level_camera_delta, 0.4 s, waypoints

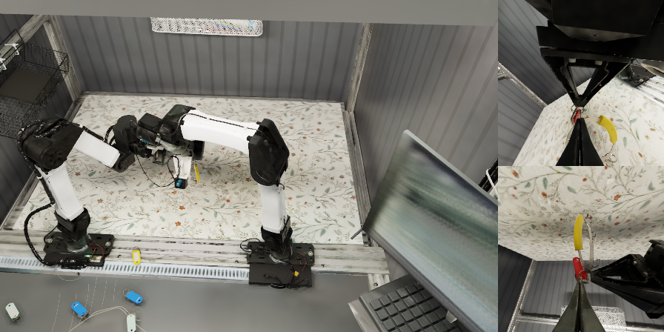R -169 829 832, 13 79 60, -98 3 17, 2. L -195 852 851, 99 1 -17, -15 53 -83, 2. Camera 1045, 0 73 68, 100 0 0

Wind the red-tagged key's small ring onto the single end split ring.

R500500500500500500498 L502494506537501494498
